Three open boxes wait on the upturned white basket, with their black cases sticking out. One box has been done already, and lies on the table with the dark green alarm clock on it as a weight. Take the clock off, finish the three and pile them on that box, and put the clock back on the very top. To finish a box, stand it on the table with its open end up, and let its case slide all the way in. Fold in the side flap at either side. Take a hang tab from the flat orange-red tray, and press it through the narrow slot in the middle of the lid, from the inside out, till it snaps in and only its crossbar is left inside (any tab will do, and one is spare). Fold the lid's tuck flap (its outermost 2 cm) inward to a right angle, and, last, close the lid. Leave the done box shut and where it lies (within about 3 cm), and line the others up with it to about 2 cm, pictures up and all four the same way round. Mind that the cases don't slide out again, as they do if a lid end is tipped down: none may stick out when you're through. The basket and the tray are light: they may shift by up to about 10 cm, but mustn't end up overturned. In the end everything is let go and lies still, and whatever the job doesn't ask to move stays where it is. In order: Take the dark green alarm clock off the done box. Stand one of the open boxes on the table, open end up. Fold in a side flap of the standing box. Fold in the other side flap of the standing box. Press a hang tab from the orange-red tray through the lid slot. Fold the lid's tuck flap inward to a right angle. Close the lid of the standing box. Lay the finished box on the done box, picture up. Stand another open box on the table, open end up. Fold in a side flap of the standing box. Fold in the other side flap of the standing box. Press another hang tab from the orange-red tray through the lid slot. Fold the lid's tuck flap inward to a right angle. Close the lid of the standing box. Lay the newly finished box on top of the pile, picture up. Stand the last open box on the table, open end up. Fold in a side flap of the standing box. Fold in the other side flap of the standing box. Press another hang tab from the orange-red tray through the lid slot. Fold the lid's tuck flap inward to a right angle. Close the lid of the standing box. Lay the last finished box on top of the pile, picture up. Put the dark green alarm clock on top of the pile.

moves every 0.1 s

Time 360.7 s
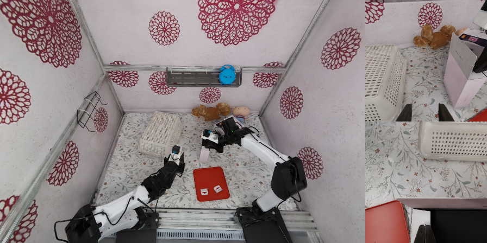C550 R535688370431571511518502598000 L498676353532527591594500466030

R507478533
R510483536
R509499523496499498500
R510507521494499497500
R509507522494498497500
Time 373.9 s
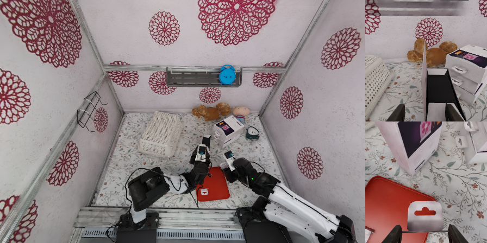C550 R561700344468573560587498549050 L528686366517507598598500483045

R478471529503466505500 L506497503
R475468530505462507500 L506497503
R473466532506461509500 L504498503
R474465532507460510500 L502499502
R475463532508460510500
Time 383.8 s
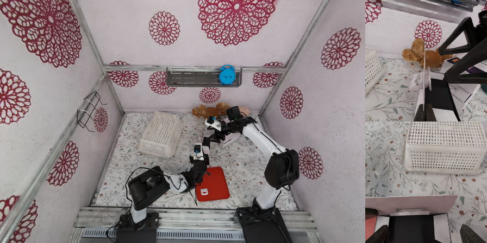C550 R539680385425564516521500598077 L528686368519506598597480483002

R519506491497497499494
R505505488498495500488
R501505487498495500488
R500507489499496505488
R499508490500497510488
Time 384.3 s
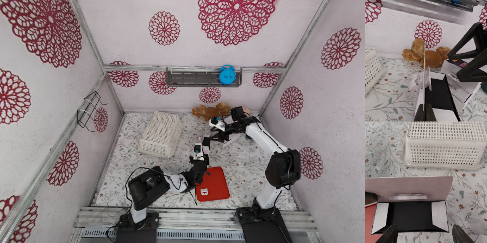C550 R542682384424564514519502598057 L528686368519506598597480483002

R498508491501498514488
R497499495504499516488
R497491500507499518488
R496488501508499519488
R492489501506499515488 L501500500501500506500
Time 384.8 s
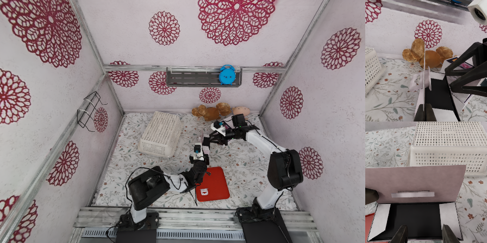C550 R541687382414550514518504598035 L528686368519506598597480483002

R488490501504499510488 L502500499502500511500
R484489502504499506488 L503500499503500516500
R484493501503499504488 L504500499504499519500
R487497498501499502488 L503499500503499515528
R493500497500500501489 L502500500502498510528
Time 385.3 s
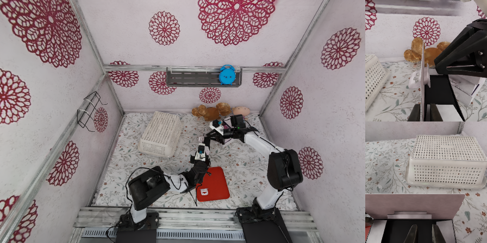C550 R537684384411543516518501598013 L529688367520509598598499480020

R498502497499500501493 L501497500502498504518
R499503497 L499488501504497498500
R500504496 L499484502505496496500
R500505496 L499484502505496495500
R500504496 L499484502505496495500
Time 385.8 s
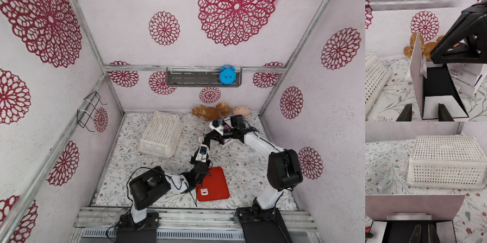C550 R537685384411543516519502598007 L529690367521511597598504479029

R500502497 L499484507504497494500
R499500498 L499484512504497494500
R499499498 L498487515503498495500
R499498499 L498491515502498497500
R499498499 L497493514
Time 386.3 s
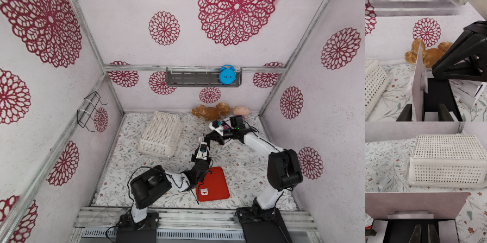C550 R536685384411543516518502598007 L530686370518507598598502481029

R500498499 L499493513501499498505
L500495512500500499505
L500497512
L500499510
L500500507
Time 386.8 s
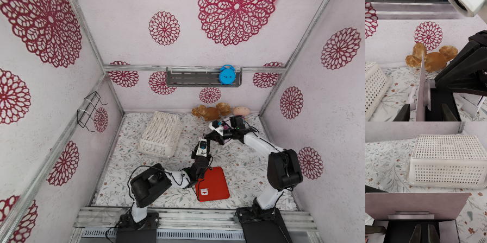C550 R536685383411543515518503598007 L530684373518506598598500482034

L500502505
L500502504
L499501504
L499501504
L499500503
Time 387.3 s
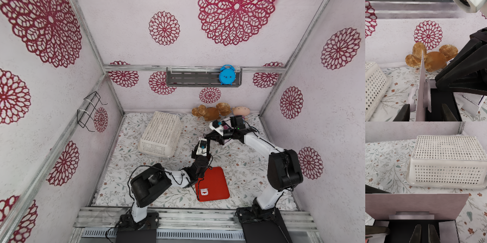C550 R536685383411543515518502598007 L530684374518507598598501482034

hold
hold
hold
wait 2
L500499500500500499492
L500499500500500499492
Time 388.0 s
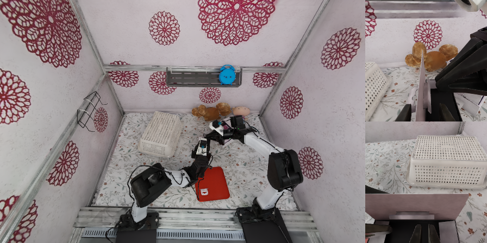C550 R536685383411543515518502598007 L530684374518507598598501482029

L500500500500500499488
L500501500500500499492
L500502500500500499491
L500503500500500499495
L500503500500500499493
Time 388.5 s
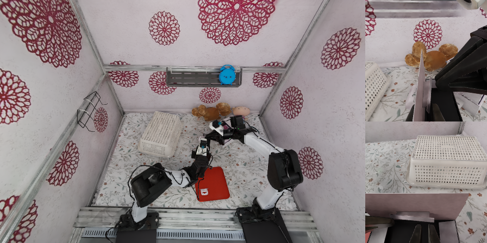C550 R536685383411543515518502598007 L530685374518507598598501482014

L499502500501500499495
L499501500501500499487
L499501500501500499490
hold
L498501500
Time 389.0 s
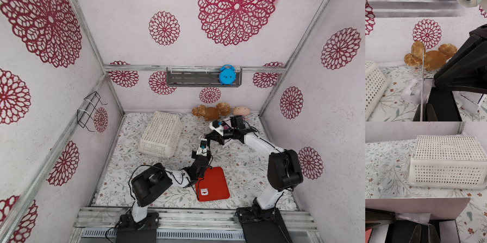C550 R536685383411543515518502598007 L530685374519507598598501481004

L498501500
L498501499
L498501499
L498501499
hold
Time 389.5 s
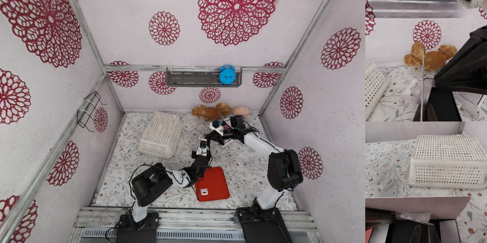C550 R536685383411543515518502598007 L530685374519506598598500481004

hold
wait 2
R497500501
R495501501
R492501502
R491501503
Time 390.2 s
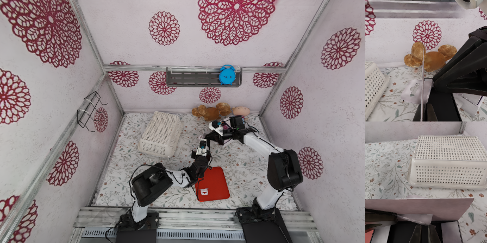C550 R535685383411543514517503598007 L530685374519506598598500481004

R490501504
R491501506
R490502507
R489503508
R491503508 L502501499
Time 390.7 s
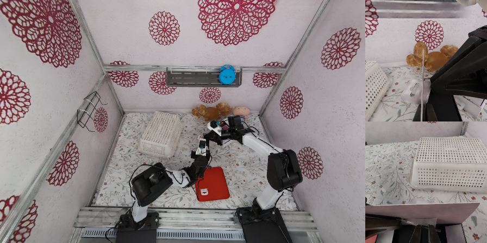C550 R533684382410542514517503598007 L529685375517506598599500483004

R493504508 L503501498
R494504508 L503501498
R495504508 L503500499
R495504508 L502501500
R495504508 L502501500
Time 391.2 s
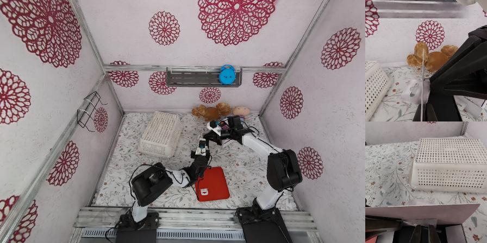C550 R532684382410542514517503598007 L528685375516506598599500484003

R495504508 L502501499
R497503507 L503501499
R499503505 L504501498
R500503504 L505500497
R501503503 L506500497
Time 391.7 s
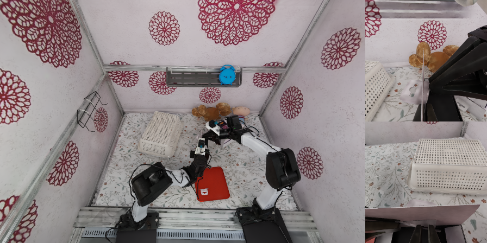C550 R531684384410542514517502599006 L527685376515506599599500485003

R501503503 L506500497
R501502502 L505500497
R501502502 L505500497
R501502501 L505500497
R501502501 L505500497
R501502501 L505500498
R501502501 L505500498
L505500498
L504500498
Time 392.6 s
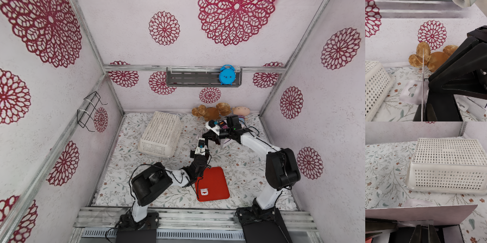C550 R531685384411542515518502598006 L528685376515506599599500485003

L504500498
L504500498
R499501499 L506500498
R498500499 L507500498
R497500500 L508500498
R496500500 L509500497
R496500500 L509500497
R496500499 L508500497
R496500499 L508500498
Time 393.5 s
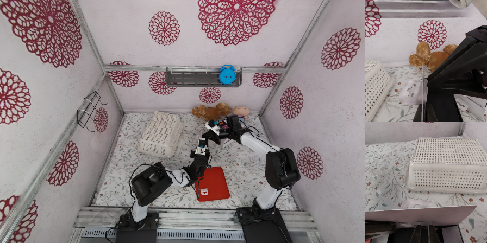C550 R531685385411543516518502598006 L528685376515507599599501485003

R496500499 L508500498
R496500499 L508500497
R496500499 L508500497
R496500499 L508500498
R496500499 L508500498
R496500499 L508500498
R496500499 L508500498
R496500499 L508500498
R496500499 L508500497
R496500499 L508500498
R496500499 L508500498
R496500499 L508500498
R495500499 L509500497
R493500500 L510500497
R492500500 L511500497
R491500500 L513500497
R492500500 L513500497
R492500500 L514500497500503499498
R493500499 L514500497501504498498
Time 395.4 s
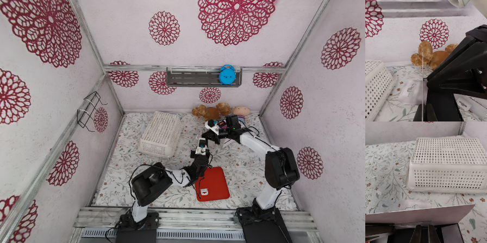C550 R530685385411543515519503598006 L527685376513507599599502487003

R493500499 L514500497501504498498
R494500499 L514500497501504498498
R494500499 L514500497501504498498
R494500499 L515500497501505498498
R494500499 L515500497501505498498
R494500499 L515500497501505498498
R494500499 L515500497501505498498
R494500499 L514500497501504498498
R494500499 L515500497501505498498
R494500499 L515500497501505498498
R494500499 L514499497501504498498
R494500499 L514500497501504498498
R498500498 L512500497501505498498
R501500498 L509500498501505498498
R501500498 L509500498501505498498
R504500497 L507500498501505498498
R507500497 L504500499501505498498
R509500496 L503500499501505498498
R508500496 L503500499501504498514
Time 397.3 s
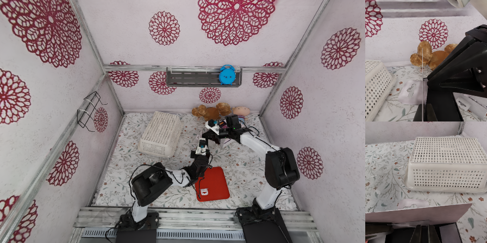C550 R531685385411543516519502598006 L528685375514507599599502486004

R505500495 L502500499501504498507
R504499494
R502499492 L490498505501497498500
R502499492 L488497507501495498500
R502498491 L488497507501495498500
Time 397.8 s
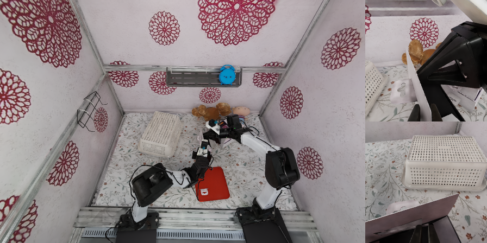C550 R532685386412544518520501598006 L531686373521508597598502479011

R501498491 L488497507501496498500
R501498492 L489496505501496499500
R500496492 L491495501501496499500
R499492495 L492495501501496499500
R499490497501498502500 L491495502501495499500
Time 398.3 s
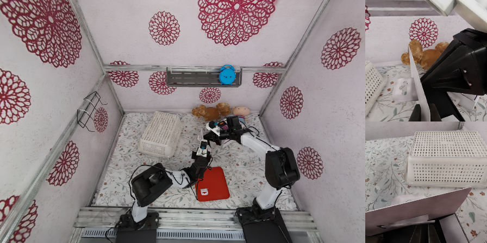C550 R533688384412545516519504598006 L531686373522508597597501478010

R499490498 L490495503501495499500
R499490499 L490495503501495499500
R499491500 L490495503501495499500
R499493502 L491495503501494499500
R499496503 L492494503501495499500
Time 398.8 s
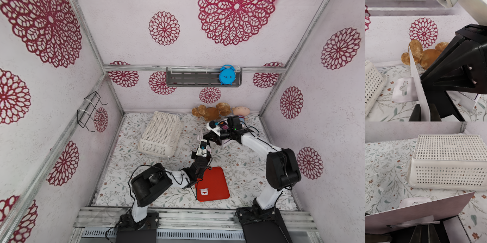C550 R533686383411544514518503598006 L531686373522508597597501478010

R499497503 L492494502501495499500
R500498503 L493495502501496499500
R500499503 L495495501501496499500
R500501502 L496496501501497499500
R500501502 L498497501
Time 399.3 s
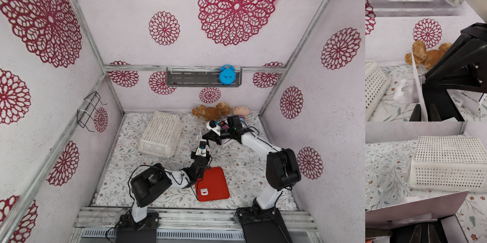C550 R532685384411543515517503598006 L529686374519507598598501481009

R501501502 L499497501
R501501502 L501497501
R500502501 L501497500
R500502501 L501497500
R500502501 L502497500
R501502501 L501498501
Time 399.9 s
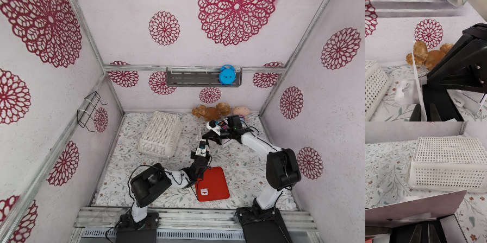C550 R532685384411543515518502598006 L529685374518507598598501482009

R500502501 L501499501
R500502501 L501499501
R500502501 L502499500
R501502501 L502499500
R501502501 L502499500
R500502501 L501500500
R500502500 L501501499
L501501500500500499491
L501502500500500500491
L501502500
L501503500
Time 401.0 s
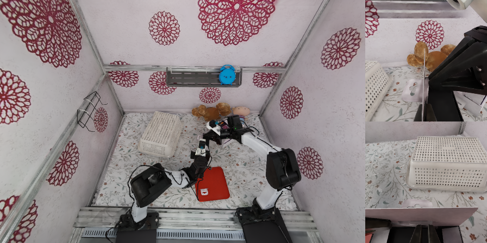C550 R533685384411543515518502598006 L528685374517506598599500483002

L501503500
L501503500
L501503500
L501503500
L501503500
L501502500
L501502500
L501502500
L501502500
L501502500
L501502500
L501502500
L501502500
R499501500 L502502500
R498501500 L503502500
R497501500 L504502499
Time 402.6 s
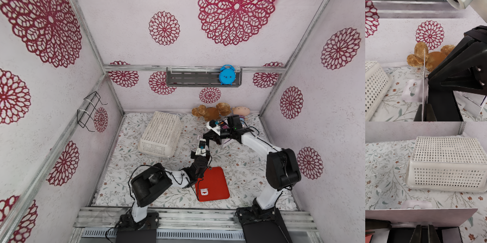C550 R533684384411543516518501598006 L529685374517506598599500483002

R496502500 L505502499
R496502500 L504502498
R496502499 L504502498
R496502499 L501502498
R496502499 L501502498
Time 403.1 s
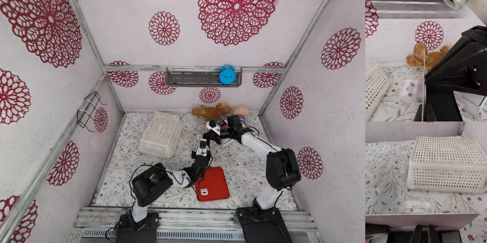C550 R532684385411543516518501598006 L529685374517506598599500483002

R496502499 L501502498
R497502499 L501502498
R497502499 L502502498
R498502499 L502502498
R498501499 L502502498
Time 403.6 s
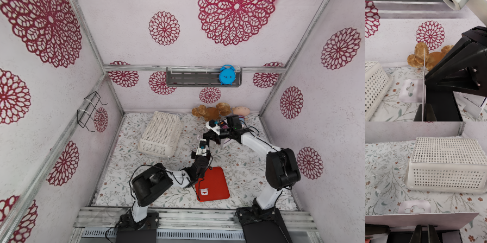C550 R532685385411543516518501598006 L529685374516506599599500484002

R499501499 L503502498
L503502498
L503502498
L503502498
L503502498
L503502498
L503502498
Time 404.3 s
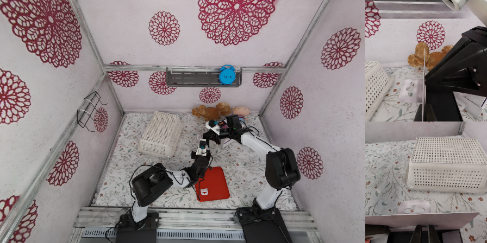C550 R532685385411543516518502598006 L529685374515506599599500485002

L503502499
L503502499
R501502497 L503502499
R502503494 L503502499
R502503493 L502502499
R501504491 L502502499
R500504492 L503502499
R499503493 L503502499
R497503493 L504502499
R496503493 L504502499
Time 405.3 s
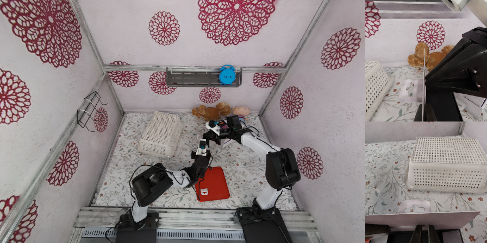C550 R532685385411543516518501598006 L529685374515506599599500485002

R496503493 L504501499
R496503493 L504501499
R497503493 L504501499
R497503493 L505501498
R497503493 L505502498
R497503493 L504502499
R497503493 L504501499
R497503493 L504501498
R497503493 L504501498
R497503493 L504502498
R497503493 L504501499
R497503493 L504501498
R497503493 L504501498
R497503493 L504501498
R497503493 L504501498
R508500491 L503501499
R519497489499499498500 L501501499
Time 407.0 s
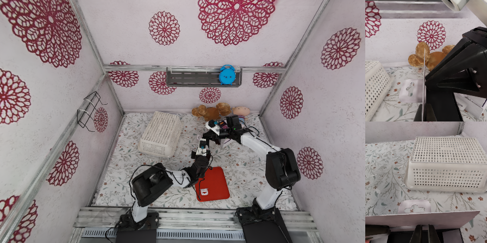C550 R532685384411543516519502598006 L529685374515506599599500485002

R521491488498499493500 L501501499
R521485489497498488500
R515477492498498484500 L495502502
R512473494499498481500 L491503504
R509477494498498480500 L488503504499496501499
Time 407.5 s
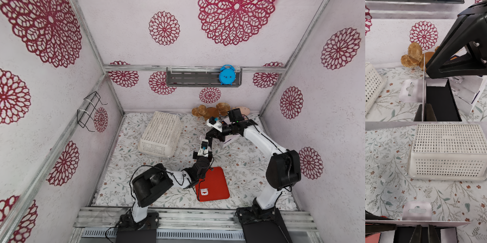C550 R536678383420559513518503598006 L532684373521506598598499479002

R507479493497498480500 L488503504499496501499
R504481493497498483506 L488502504500496501515
R503483494498499486506 L488501504500496501515
R506488495497500488500 L488500504500496501511
R509494497498501491500 L488490506502495497500
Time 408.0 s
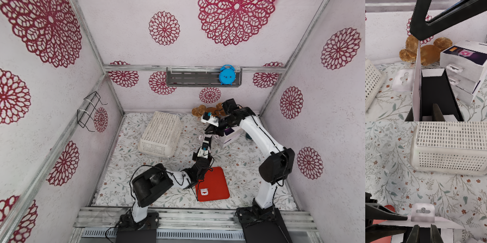C550 R533671382432573509516503599011 L533689372523511597597504477016

R510498498499501495500 L488485506504494495500
R510499499 L488486502504494495500
R508497501 L487486499504493495500
R507496502 L486486497504493495500
R506495503 L483486496504492495500
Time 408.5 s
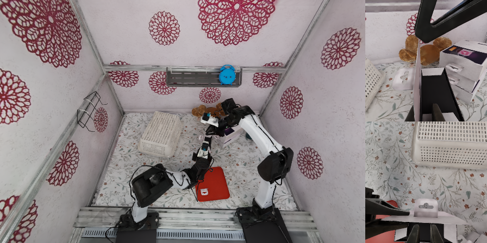C550 R534672381435575507516505599011 L532689371524511597597504476016

R505495503 L484487495504492496500
R504495502 L483486495504491495500
R504495502 L483485498504491495500
R503495501 L483484500504491495500
R502495500 L484484503504491495500
